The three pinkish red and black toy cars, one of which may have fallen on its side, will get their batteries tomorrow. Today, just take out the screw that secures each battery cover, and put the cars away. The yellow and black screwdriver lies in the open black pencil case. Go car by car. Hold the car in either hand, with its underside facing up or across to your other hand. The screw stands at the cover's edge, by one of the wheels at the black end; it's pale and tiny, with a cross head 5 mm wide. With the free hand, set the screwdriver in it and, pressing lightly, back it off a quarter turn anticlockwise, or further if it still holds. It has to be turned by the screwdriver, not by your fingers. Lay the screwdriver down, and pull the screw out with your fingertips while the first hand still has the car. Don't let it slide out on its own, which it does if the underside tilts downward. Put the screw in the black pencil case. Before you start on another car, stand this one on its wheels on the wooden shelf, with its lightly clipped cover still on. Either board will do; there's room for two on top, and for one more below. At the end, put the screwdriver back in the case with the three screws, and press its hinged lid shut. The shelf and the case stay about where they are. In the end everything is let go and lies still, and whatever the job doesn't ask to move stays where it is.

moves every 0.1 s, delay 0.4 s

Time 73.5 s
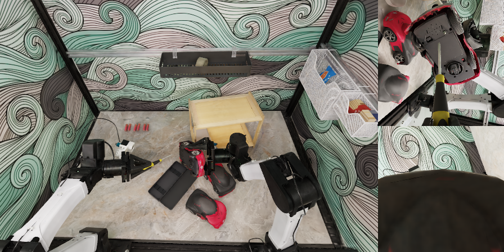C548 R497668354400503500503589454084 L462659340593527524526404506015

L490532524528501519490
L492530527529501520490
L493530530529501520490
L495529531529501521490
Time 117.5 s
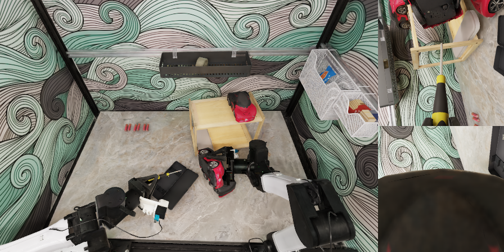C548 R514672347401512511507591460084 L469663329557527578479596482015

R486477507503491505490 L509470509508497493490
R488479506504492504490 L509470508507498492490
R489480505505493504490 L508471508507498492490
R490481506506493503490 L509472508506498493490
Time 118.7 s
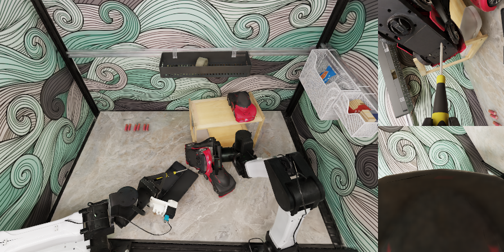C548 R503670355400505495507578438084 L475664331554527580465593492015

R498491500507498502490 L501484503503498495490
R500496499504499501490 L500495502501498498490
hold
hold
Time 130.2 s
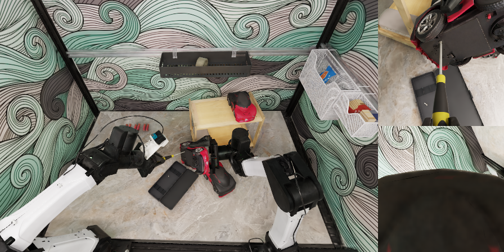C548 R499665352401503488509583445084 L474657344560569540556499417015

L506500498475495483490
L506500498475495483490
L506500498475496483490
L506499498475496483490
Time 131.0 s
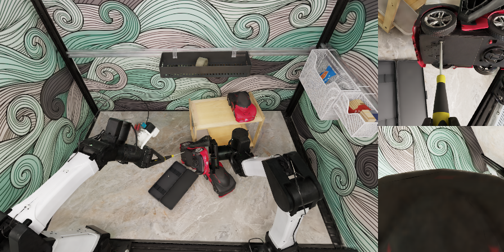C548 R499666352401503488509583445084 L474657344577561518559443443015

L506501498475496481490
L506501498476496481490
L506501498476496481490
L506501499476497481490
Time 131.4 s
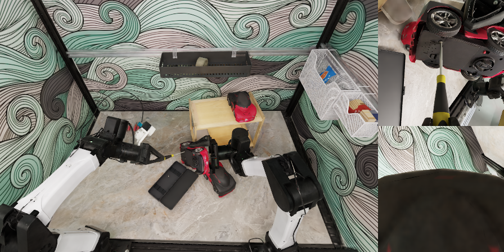C548 R499665353401503488509583445084 L474656344584554511554423465015

L506500500476497481490
L506500500483498485490
L505500499491500490490
L500499496496502494490
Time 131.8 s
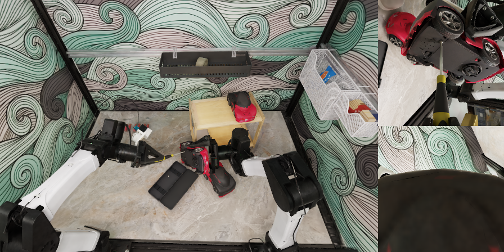C548 R499665353401503489509583445084 L473656344590542508543410490015

L496498493499503496490
L495498491501504496490
L494498489501504496490
L493497488502504497490
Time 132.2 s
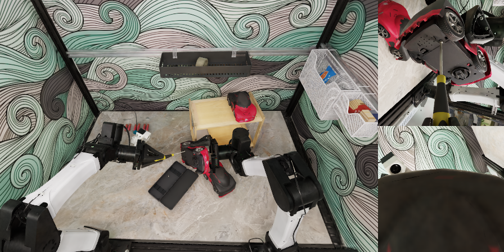C548 R500665353401503489508583445084 L474656345594535507534406506015

R502501501 L492497488502504497490
R503501502 L491496488502504497490
R503501504 L491496488502503498490
R503501506 L493496488501503498490
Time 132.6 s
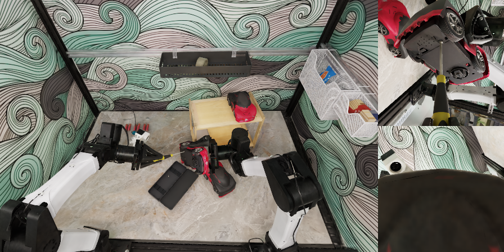C548 R499665352401503488509584446084 L472655344594533505533406507015

R503501506499503500490 L496496488500503498490
R503501506499503500490 L498496490500503498490
R502501505 L499497491499503498490
R501501504 L499497492499503498490
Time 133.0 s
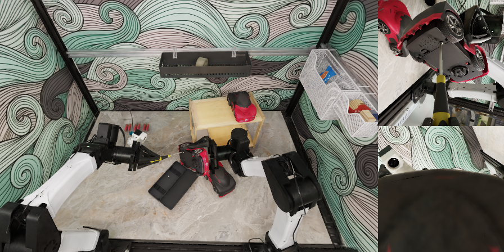C548 R498665351401502485510584446084 L470655343594533506533406505015

R501501504 L499498492499503497490
R501501503 L499498493499502498490
R500501502 L500499495
L500500496
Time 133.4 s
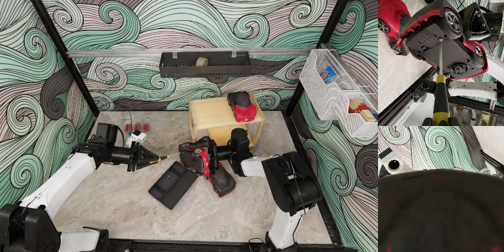C548 R498665351401503486510583446084 L470655342594533505533406504015

L500501498
L500502499
L500502500
L500502500
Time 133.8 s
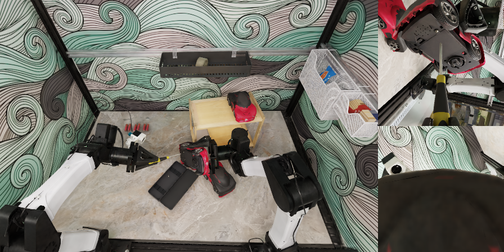C548 R499665352401503487509583445084 L469654341595531503531405504015

L500503500507502504490
L500503500514504509490
L500503501520505513490
L499502503524505515490
L500503503525506517490
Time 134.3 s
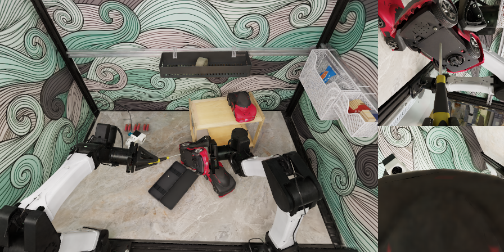C548 R499665352401503487509583445084 L469654341595531503531405503015

L499505502525506518490
L499504502526506518490
L498504503527506518490
L497503503527505518490
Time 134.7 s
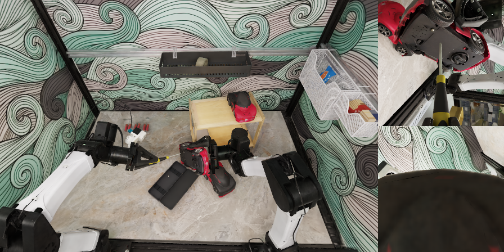C548 R499665352401503487509583445084 L469653341592538504538409486015

L497503505527505519490
L497502506527505519490
L497502507527505519490
L497502508527505518490
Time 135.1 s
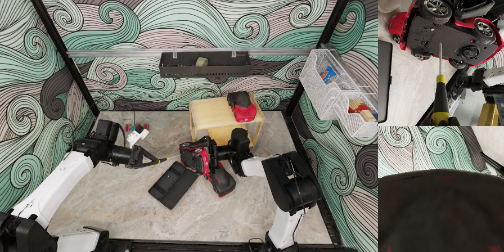C548 R499665352401503487509583445084 L470654340586550509549423459015

L496501508528504518490
L496500509528504518490
L496499511529504518490
L496501512529504518490
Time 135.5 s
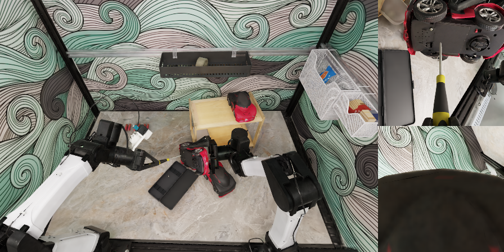C548 R499665352401503487509583445084 L470655339578560515556443439015

L496502513529504518490
L496503512529503517490
L496504512528503517490
L496503513528503517490
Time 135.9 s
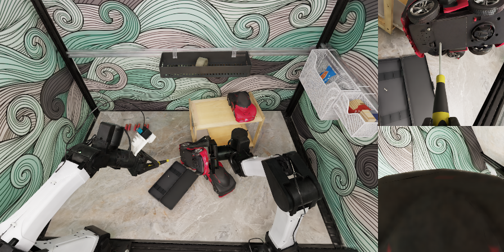C548 R499665352401503487509583445084 L470654338571566525557469424015

L496501514529503517490
L496500515529502517490
L496499514529502517490
L496498515529502516490
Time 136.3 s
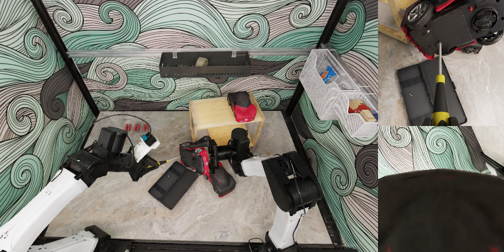C548 R499665352401503487509583445084 L469655337564568536552497415015

L496497515530502516490
L496496515530502516490
L497494514530502515490
L498493515530502515490
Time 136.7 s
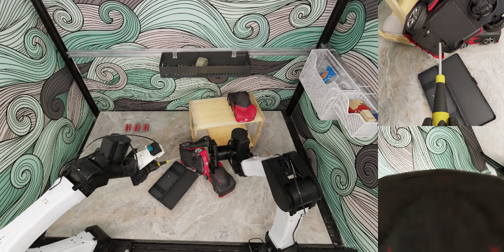C548 R499665352401503487509583445084 L469656337557567548543525413015

L498492515530501514490
L499493515530501514490
L500492515530501514490
L501492515530501513490
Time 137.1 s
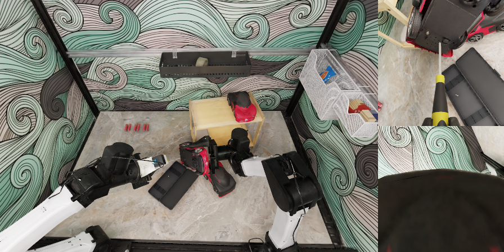C548 R499665352401503487509583445084 L469657337552562559530552420015

L502490515531501513490
L503489515531502512490
L503488514531502512490
L503486514531502511490
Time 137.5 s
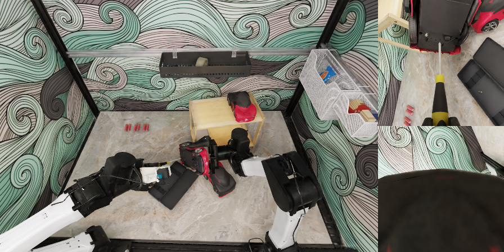C548 R499665352401503487509583445084 L470659338549553569514573433015

L504485512531502511490
L504484511531502511490
L504483510530502510490
L502482509523500505490
